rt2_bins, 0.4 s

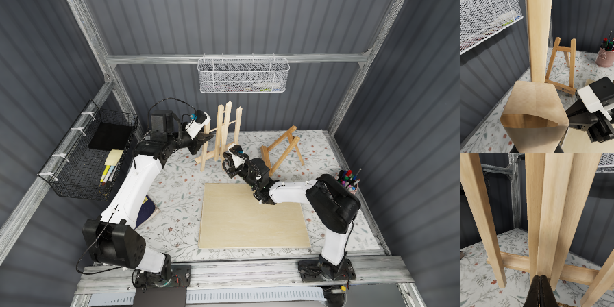R 403 63 218, 76 65 -2, 65 -76 4, 0. L 395 121 351, 54 -76 -36, -84 -51 -18, 11. Camera -130 55 876, 64 -1 -77, -3 -100 -1

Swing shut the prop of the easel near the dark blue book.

0 128 128 128 128 128 128 255 129 128 128 128 127 128 254
